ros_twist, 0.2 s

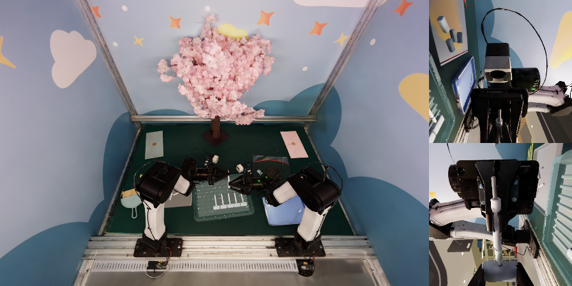R 229 -13 136, -5 100 -1, -4 -1 -100, 31. L 286 5 136, 0 -100 0, 2 0 100, 4. Camera -128 66 883, 63 0 -77, 0 -100 0

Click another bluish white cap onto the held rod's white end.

right_twist: {linear: {x: 0.001, y: -0.002, z: 0.000}, angular: {x: 0.00, y: 0.00, z: 0.00}}
right_gripper: {position: 0.025}
left_twist: {linear: {x: 0.000, y: 0.000, z: 0.000}, angular: {x: 0.00, y: 0.00, z: 0.00}}
left_gripper: {position: 0.001}
